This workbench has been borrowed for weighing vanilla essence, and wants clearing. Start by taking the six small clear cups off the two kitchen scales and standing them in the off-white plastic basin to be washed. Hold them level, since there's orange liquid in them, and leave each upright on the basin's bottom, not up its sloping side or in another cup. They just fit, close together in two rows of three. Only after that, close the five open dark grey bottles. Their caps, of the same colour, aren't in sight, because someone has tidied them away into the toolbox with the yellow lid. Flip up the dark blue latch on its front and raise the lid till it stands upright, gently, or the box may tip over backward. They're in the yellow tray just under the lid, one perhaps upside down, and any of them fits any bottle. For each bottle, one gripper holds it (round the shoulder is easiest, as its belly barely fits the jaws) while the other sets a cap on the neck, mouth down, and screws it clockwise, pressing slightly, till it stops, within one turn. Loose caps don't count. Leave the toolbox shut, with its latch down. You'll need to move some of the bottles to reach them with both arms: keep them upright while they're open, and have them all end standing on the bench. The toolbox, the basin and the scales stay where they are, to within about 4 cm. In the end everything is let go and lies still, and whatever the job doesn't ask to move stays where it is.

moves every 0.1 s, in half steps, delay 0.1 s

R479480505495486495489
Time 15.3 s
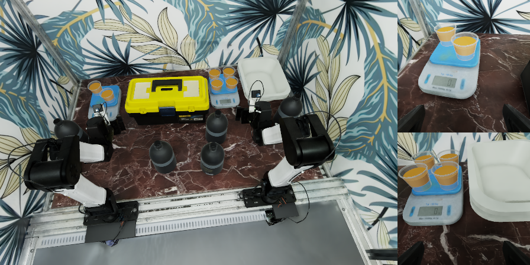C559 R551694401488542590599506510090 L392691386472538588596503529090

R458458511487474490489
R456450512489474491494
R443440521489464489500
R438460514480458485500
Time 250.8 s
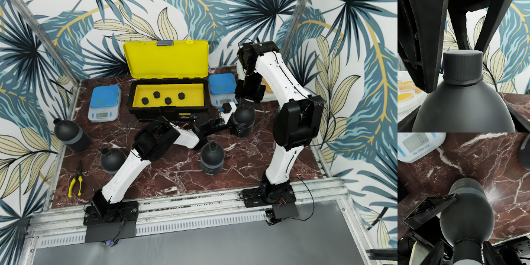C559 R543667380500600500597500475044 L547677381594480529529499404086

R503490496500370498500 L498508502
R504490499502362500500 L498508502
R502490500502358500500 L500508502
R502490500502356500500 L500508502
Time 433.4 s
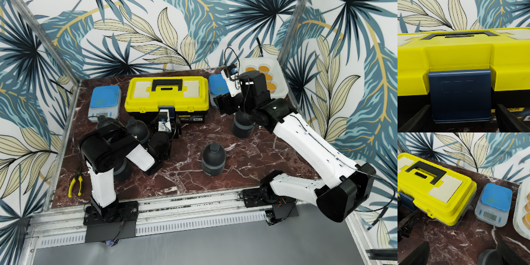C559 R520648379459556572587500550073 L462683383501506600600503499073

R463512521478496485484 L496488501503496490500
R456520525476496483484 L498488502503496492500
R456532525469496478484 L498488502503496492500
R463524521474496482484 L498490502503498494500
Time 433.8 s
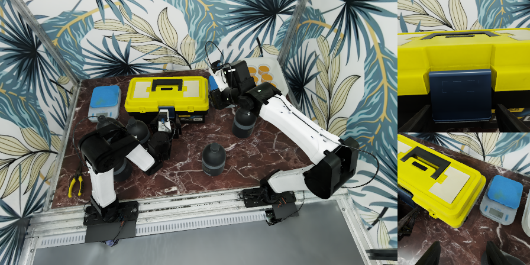C559 R510651384462569561584499554046 L461683383500506600600501500073

R458534525470496480484 L500490502
R459540519465494475484 L500490502
R463528517472494480486 L500490502
R459538517469494478492 L500490502
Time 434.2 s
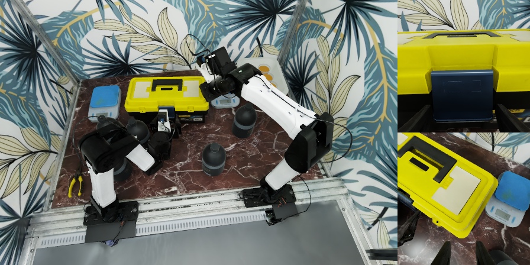C559 R501653391467579551582498557023 L461683383500506600600500500073

R462546511463492475500 L502492502
R466532512470494480500 L500494502
R462542509465492477500 L500496500
R468548500461492475500
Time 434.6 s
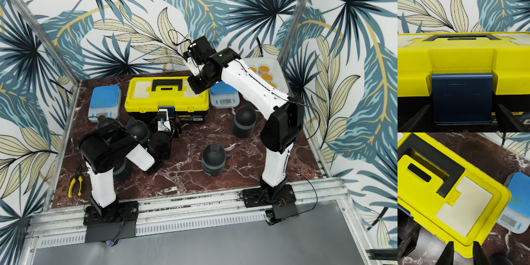C559 R495657396473587540581498559020 L461682383500505600600499500073

R467536504467492477500
R481556491468492480500
R499564480470494480500
R500556484476494485500
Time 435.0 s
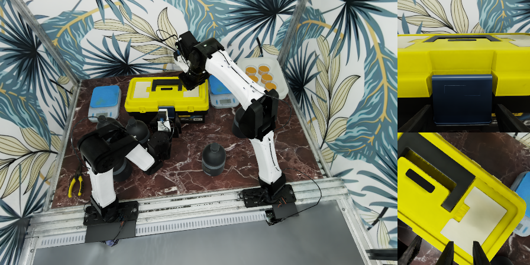C559 R488660400477592532580499561020 L461681383500505600600499500073

R500548488483496490500 L501500492
R502542486487496492500 L502498484
R506538485489496492500 L503498480
R504534486491496495500 L501502476
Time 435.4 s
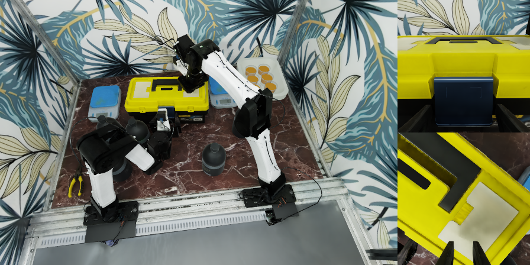C559 R488664400481594526579499561020 L461680383499504600600498501073

R501526490494496497500 L501508474
R501520492 L499512474
R501518492 L499510476
R503518490 L498510482
